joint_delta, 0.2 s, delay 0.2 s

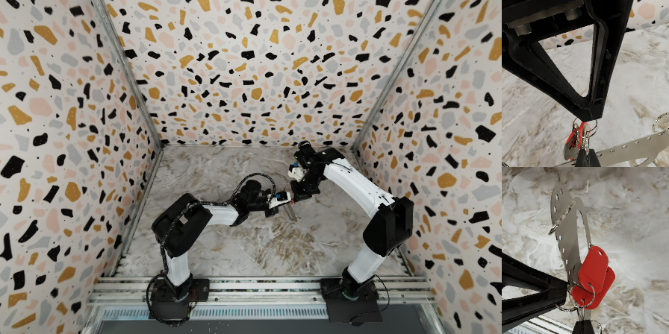R joints 26 100 92 -78 -13 12, 283 -123 172, -2 24 -97, 25 -94 -23, 2. L joints -44 104 49 36 32 28, 285 -89 147, 21 -94 -27, -95 -13 -30, 2. Camera -144 77 874, 64 -3 -76, -1 -100 3

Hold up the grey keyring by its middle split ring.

R495510501480485490498 L494487499491482505498
